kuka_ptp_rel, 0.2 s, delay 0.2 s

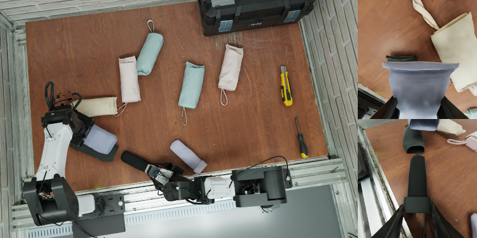R joints 87 103 33 26 25 20, 89 75 24, 44 64 -63, 83 -56 1, 52. L joints 1 91 60 -58 0 -54, 266 307 77, 0 0 -100, 81 -58 0, 53. Camera 67 4 1193, 17 -3 -98, -15 -99 1

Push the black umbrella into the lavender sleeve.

R: PTP_REL {A1 -2.03, A2 -2.88, A3 0.70, A4 -2.13, A5 -1.03, A6 -2.17}
R: GRIP(40.4)
L: GRIP(43.2)
